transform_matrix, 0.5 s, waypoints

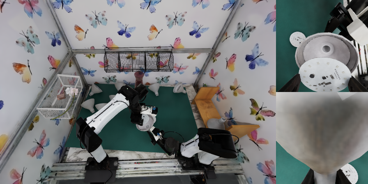R 183 1 137, 76 64 -10, 64 -73 21, 33. L 203 52 245, -7 -35 -94, -98 18 1, 78. Camera -149 81 885, 66 0 -75, 0 -100 1
right matrix: -0.057 0.645 0.762 0.183 0.228 -0.735 0.639 0.001 0.972 0.210 -0.105 0.137; gripper: 0.033
left matrix: -0.163 -0.984 -0.068 0.203 -0.921 0.176 -0.347 0.052 0.353 0.006 -0.936 0.245; gripper: 0.078

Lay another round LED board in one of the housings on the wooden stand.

right matrix: -0.064 0.647 0.760 0.182 0.209 -0.736 0.644 0.002 0.976 0.200 -0.088 0.143; gripper: 0.000
left matrix: -0.171 -0.982 -0.077 0.196 -0.905 0.187 -0.381 0.051 0.389 0.004 -0.921 0.254; gripper: 0.071
